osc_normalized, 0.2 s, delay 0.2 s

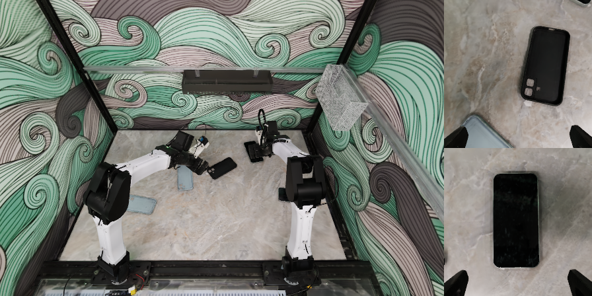R 518 -243 81, 51 12 -85, 23 -97 0, 93. L 433 48 110, 45 -40 -80, -67 -74 -1, 93. Camera -137 -51 883, 65 0 -76, 0 -100 0

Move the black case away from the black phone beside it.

[0.000, 0.000, 0.000, 0.000, 0.000, 0.000, -1.00, 0.020, -0.066, -0.008, 0.012, 0.016, -0.054, -1.00]
